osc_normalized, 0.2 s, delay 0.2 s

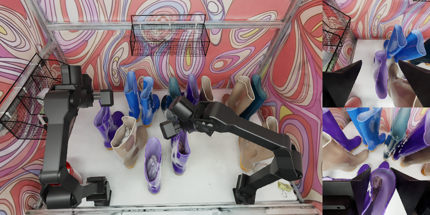R 212 -24 279, 57 28 -77, 43 -90 -2, 40. L 287 312 348, 71 1 -71, 2 -100 0, 86. Camera -208 43 874, 64 0 -77, -1 -100 -1

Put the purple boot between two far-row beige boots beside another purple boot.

[-0.003, 0.023, -0.020, -0.031, -0.018, -0.023, 1.00, 0.000, 0.000, 0.000, 0.000, 0.000, 0.000, -0.99]
